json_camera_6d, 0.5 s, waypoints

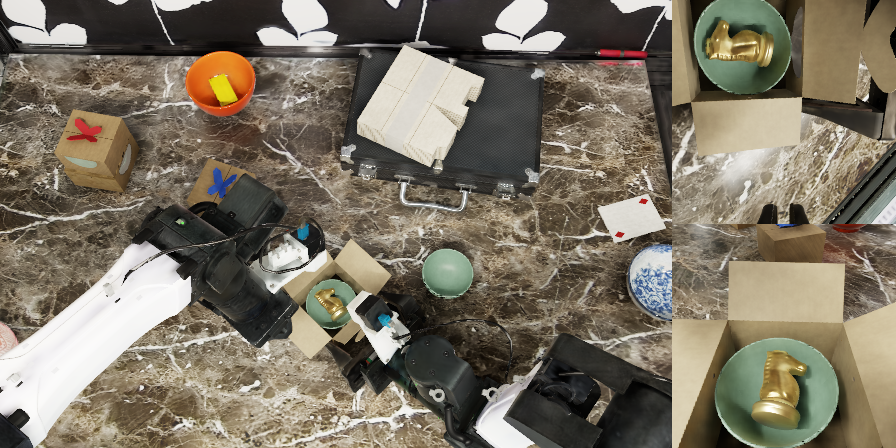R 24 135 922, -66 -44 61, 70 -66 28, 92. L -69 129 831, 37 49 79, 66 46 -59, 7. Camera 939, -2 -40 -92
{"right": {"position": [0.024, 0.135, 0.922], "rotation": [-0.282, -0.611, -0.739, 0.698, -0.659, 0.279], "gripper": 0.092}, "left": {"position": [-0.069, 0.129, 0.831], "rotation": [0.657, -0.739, 0.153, 0.658, 0.462, -0.594], "gripper": 0.007}}

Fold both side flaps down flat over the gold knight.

{"right": {"position": [0.024, 0.137, 0.928], "rotation": [-0.280, -0.609, -0.742, 0.698, -0.660, 0.279], "gripper": 0.092}, "left": {"position": [-0.069, 0.129, 0.831], "rotation": [0.264, -0.869, 0.418, 0.890, 0.053, -0.453], "gripper": 0.039}}
